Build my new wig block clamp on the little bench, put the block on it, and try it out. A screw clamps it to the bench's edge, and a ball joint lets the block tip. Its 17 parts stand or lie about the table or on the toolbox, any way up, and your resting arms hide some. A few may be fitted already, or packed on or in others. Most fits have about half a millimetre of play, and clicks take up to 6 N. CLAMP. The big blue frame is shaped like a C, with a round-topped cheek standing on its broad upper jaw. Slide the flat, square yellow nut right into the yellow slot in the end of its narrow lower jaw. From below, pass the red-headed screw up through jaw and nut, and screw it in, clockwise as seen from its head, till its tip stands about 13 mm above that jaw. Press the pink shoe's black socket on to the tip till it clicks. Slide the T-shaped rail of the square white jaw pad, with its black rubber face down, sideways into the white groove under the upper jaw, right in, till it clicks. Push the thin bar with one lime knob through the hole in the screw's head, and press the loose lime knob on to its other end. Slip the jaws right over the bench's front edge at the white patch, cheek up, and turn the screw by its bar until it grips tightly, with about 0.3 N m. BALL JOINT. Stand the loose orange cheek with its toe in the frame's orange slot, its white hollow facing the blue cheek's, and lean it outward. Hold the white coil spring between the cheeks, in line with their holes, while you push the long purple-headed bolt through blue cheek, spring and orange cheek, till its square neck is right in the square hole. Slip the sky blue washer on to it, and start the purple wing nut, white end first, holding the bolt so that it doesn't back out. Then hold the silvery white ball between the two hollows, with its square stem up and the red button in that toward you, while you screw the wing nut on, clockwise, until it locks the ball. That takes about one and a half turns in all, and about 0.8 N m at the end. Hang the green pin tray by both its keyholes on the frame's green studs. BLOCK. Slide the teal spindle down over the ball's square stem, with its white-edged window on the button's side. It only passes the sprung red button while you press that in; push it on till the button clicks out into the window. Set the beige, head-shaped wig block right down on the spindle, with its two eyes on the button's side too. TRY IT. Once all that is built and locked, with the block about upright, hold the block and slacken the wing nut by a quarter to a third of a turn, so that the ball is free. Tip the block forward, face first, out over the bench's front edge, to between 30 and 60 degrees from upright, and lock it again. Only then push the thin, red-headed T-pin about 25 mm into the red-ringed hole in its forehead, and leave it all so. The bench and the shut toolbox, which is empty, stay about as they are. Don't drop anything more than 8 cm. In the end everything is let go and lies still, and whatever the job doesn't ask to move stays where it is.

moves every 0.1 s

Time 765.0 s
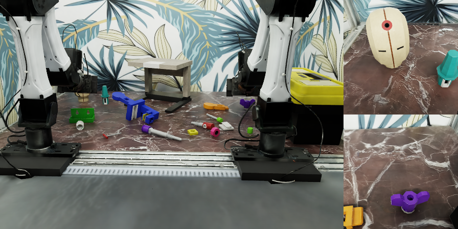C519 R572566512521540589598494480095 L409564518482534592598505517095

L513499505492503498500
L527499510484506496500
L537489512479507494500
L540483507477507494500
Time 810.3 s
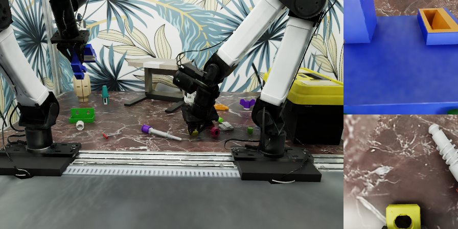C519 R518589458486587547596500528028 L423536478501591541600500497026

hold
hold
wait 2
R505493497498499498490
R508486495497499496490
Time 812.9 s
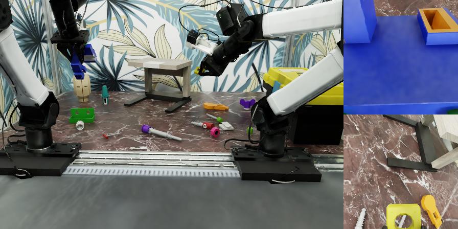C519 R524540474455555571547447571028 L423536478501591541600500497026

R501442505531487495490
R502442504531487495490
R503441502531488494490
R504441500532489494490
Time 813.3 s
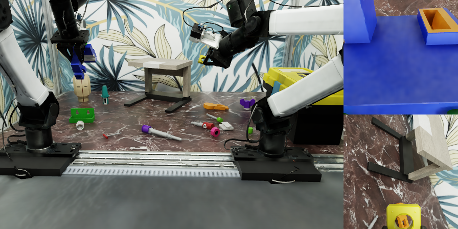C519 R527532475453546575535431563028 L423536478501591541600500497026

R504441497533490493490
R505441496533490492490
R506442495532491492490
R506441493533492491490
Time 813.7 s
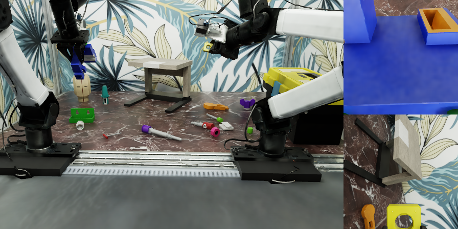C519 R531521474451531581520413545028 L423536478501591541600500497026

R506443491532493491490
R506445489532493490490
R505452492526495494490 L514497508503500492490
R501460494520496498490 L527495515506499485490
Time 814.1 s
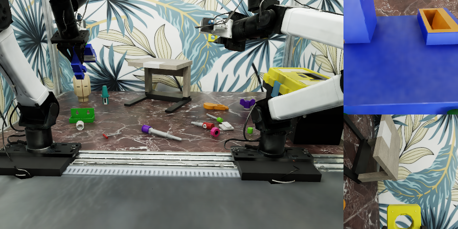C519 R533514473451522584507405529028 L424535478502591542600499497026

R498467495515496501490 L530494516506499484490
R498470496513497503490 L538492519507499479490
R498470496512498504490 L545490521507499476490
R498470496512498505490 L537492517506500480490
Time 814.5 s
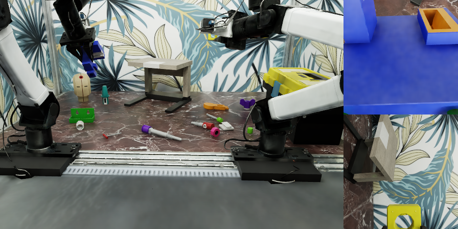C519 R533512472450519584505403525028 L432535483515587546599483499026

R499472496510498505490 L540489516505500478490
R499478498508499504490 L543486516505500476490
R499487499505499502490 L550483516505501472490
R499495500 L555481515504503470490
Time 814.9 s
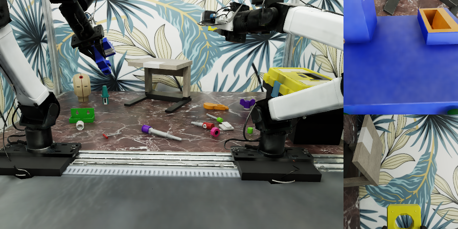C519 R533506472448511585508402518028 L441534486528583549595468501026

L555478512503504469490
R500502500 L556475510503504468490
R501503501 L556472507502506468490
R501503501 L556470504501507468490
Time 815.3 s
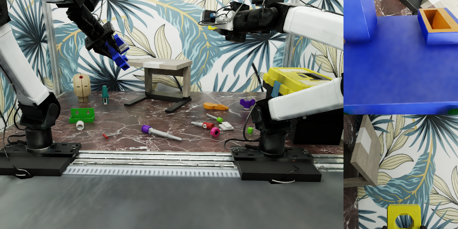C519 R533505472448510585509402517028 L456530488550572548582443501026

R500503500 L556467501500508468490
R500503500 L555465499499509468490
R501503500 L555463497498511469490
R501503501 L555461497498513469490
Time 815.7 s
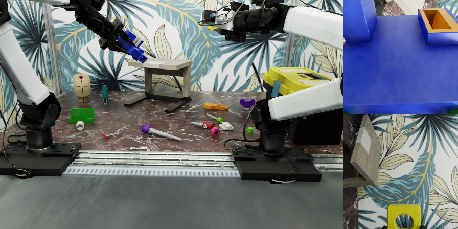C519 R533505472448510585509402517028 L469525488568559542565424501026

R501503501 L556461497497514470490
R500503500 L557460496497516470490
R500503500 L543465496499513477490
R500503500 L541462494499514477490
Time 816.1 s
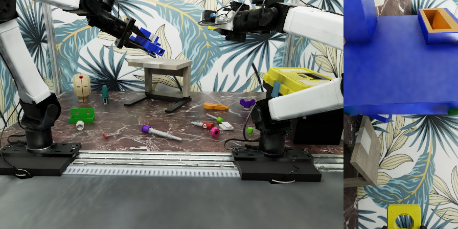C519 R533505472448510585509402516028 L482522488582547532549413504026

R500503500 L542459492499516477490
R500503500 L548456489498519475490
R500503500 L551454486497521474490
R500503500 L548450482497522474490
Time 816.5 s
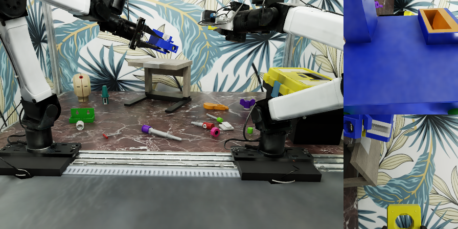C519 R533505472448510585509402516028 L494520486591537518535407511026

R500503500 L545446479498523474490
R500503500 L541447477499524476490
R500502500 L536451476499523478490
R500502500 L526457478502519482490
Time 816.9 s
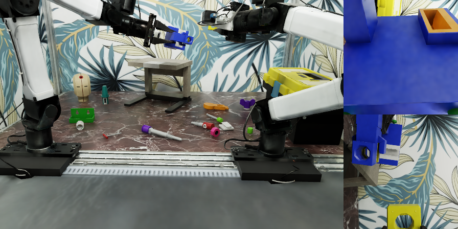C519 R533505471448510585508402517028 L506515482597523500522404516026

L521461478502518484490
L518462479503517485490
L517465480503517486490
L513468482504515488490
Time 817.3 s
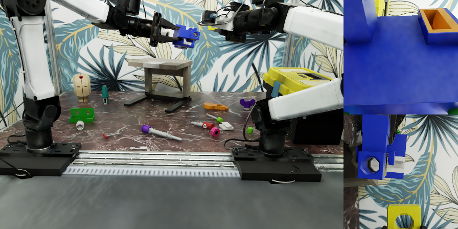C519 R533505471448510585508402517028 L510513479598516491517403519026

L511470483504513489490
L510472484505512490490
L511473484504512491490
L511475485504512491490
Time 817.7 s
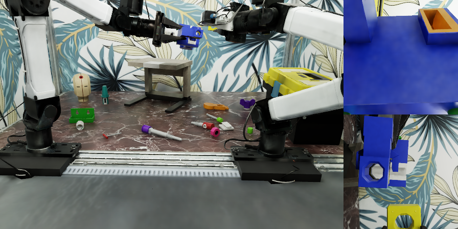C519 R533506471448511585508402517028 L513512477598512484515404522026

L511477485503512491490
L508477487504510492490
L506476488506509492490
L503475489507507492490
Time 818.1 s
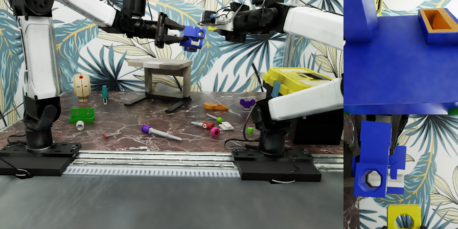C519 R533506471448511585508402517028 L515512476597510480515404525026

L503475490507507492490
L503476490507507493490
L503477490507507493490
L502480492507506494490
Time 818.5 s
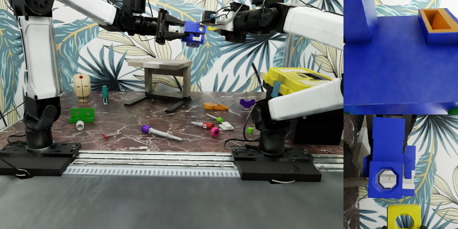C519 R533506471448511585508402517028 L516508474597507476512403521026

L501488495505504496490
L500496498502501498490
hold
L500503501
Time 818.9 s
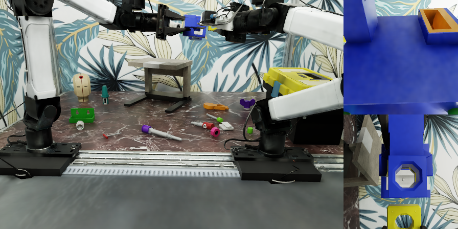C519 R533506471448511585508402517028 L516505473596504474509402517026

L500504501
L500505501
L500505501
L500505501
L500505501
L500505501
L500504501
hold
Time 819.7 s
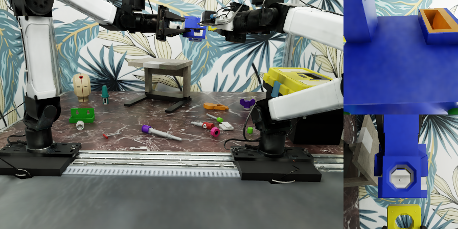C519 R533506471448511585508402517028 L516506473596504474509402518026

hold
hold
hold
R498501499499501500490
R496501498
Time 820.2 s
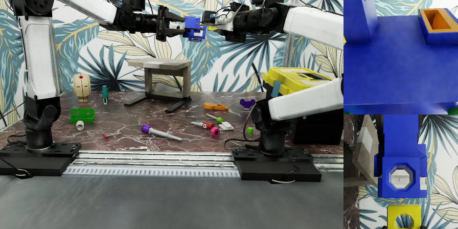C519 R532506471448511585508402517028 L516506473597504474509402518026

R495501498
R495500498
R497499500
R497499501499502501490
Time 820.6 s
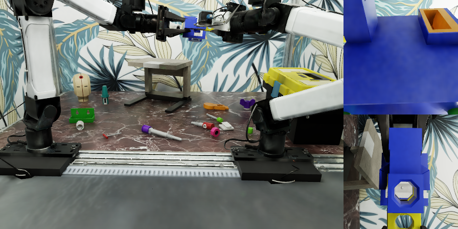C519 R530506470447511584507402517028 L516506473597504474509402518026

R497499502499503502490
R495498502499502502490
R493498503
R492497503499502502490
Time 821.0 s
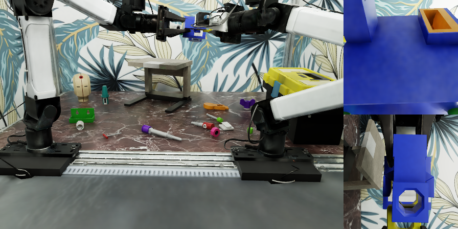C519 R528507470448513584506402518028 L516506473596504474509402518026

R492495503500502503490
R492492503501502503490
R493490504501502504490
R490490503501501504490
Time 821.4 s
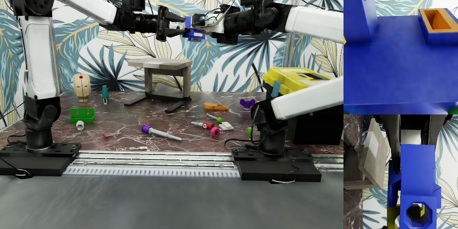C519 R527508470449514585505402519028 L516506473597505475509402518026

R486489500501498505490
R483487496502496505490
R480486493502493505490 L501499497
R477485491502490505490 L502499497
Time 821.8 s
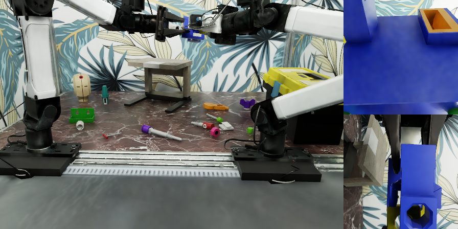C519 R526508470453514587505402519028 L515506474597505475510402518026

R478485493502489505490 L502499497
R478485493502489505490 L502499498
R478485493502489505490 L502499498
R478485493501489505490 L502499498
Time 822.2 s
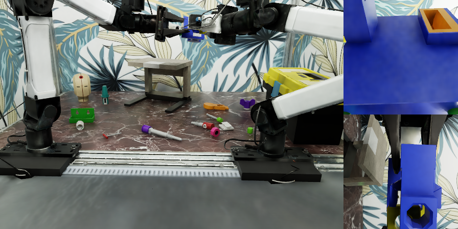C519 R526508470453514587505402519028 L515506474597505474510402518026

R482486495501490505490 L503499498
R485487496501491505490 L503499498
R487488497501492505490 L503499498
R489489498501493505490 L503499497
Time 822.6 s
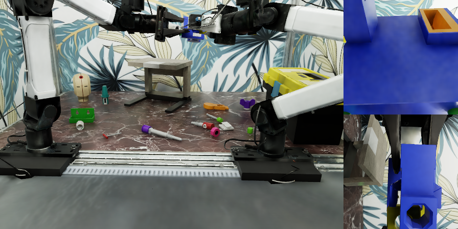C519 R526508470453514587505402519028 L515506474597505474510402518026

R492489499501494505490 L503499497
R493490500501495505490 L502499497
R492490499501494505490 L502499497
R491490498501494505490 L501499497
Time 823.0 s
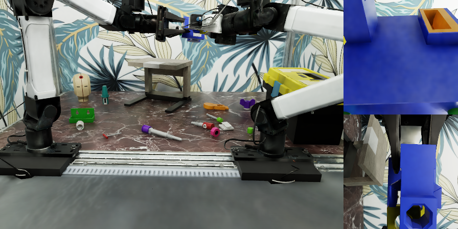C519 R526508471453515587505402519028 L516506474597505476509402518026

R490490498501494505490 L501499497
R490490497501495505490 L501499497
R491490498501495505490 L501499497
R491490498501495505490 L500499497
R491490498501495505490 L500499497
R491490498501495505490 L500499497
R491490498501495505490 L500499497
R491490498501495505490 L500499497
R491489498502495505490 L500499497
R491490498501495505490 L500499497
R491490498501495505490 L500499497
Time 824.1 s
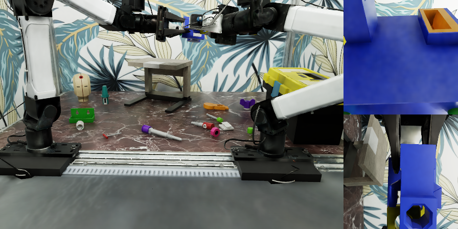C519 R526508471453515587505402519028 L516506474597505476509402518026

R493491496501493504490 L500499497
R494492495501492504490 L500499497
R497492495501492504490 L500499497
R499492495501493504490 L500499497
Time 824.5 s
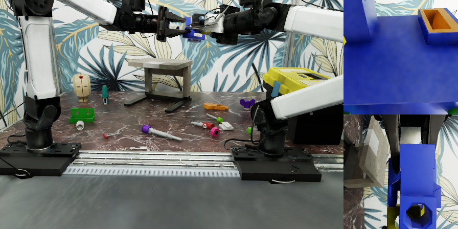C519 R527508471451515586506402520028 L516506474597505477509402519026

R501493495501494503490 L499499498
R503493496502495503490 L498499499
R506493498502497502490 L497499500
R508495499 L497499501
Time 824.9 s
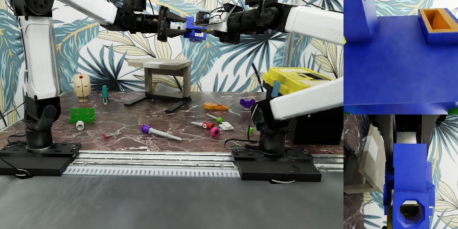C519 R528507470446513583507402520028 L517506473597505475510402519026

R507497500501500501490 L497499503
R508498501501502500490 L497499503
R509499502501503499490 L497499503
R511500503501504499490 L497499504
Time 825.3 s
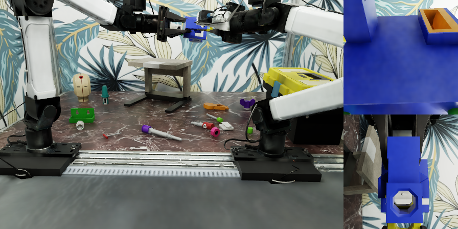C519 R529506470444511582509402519028 L516506472596505474510402519026

R510500503501504499490 L498499504
R507501502500503499490 L499499503
R505502501 L500499502
R505502501 L501500504
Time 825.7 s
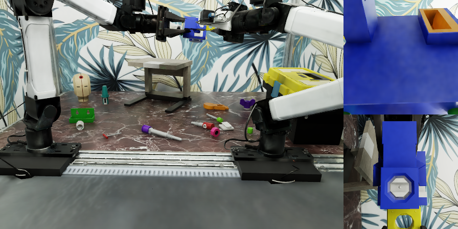C519 R531506470446511584509402519028 L516506472596504472510402519026

R504502501 L501500505
R504502500 L501500505
R503502500 L501500504
R502502500 L501500503
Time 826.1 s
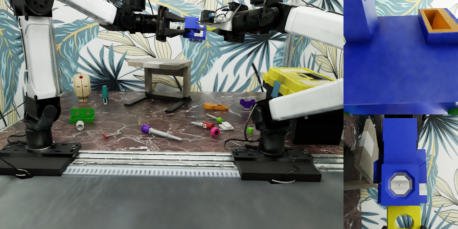C519 R531506470447511584509402519028 L516506472596504473510402519026

R502501501 L501500503
L501499502
hold
hold
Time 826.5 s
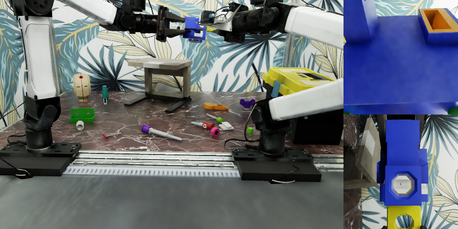C519 R531506470447512584508402519028 L516506473596505474510402519026

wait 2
R498499500500499502490
R496500501499497505490
R494500501498497505490
R492500500498498504490
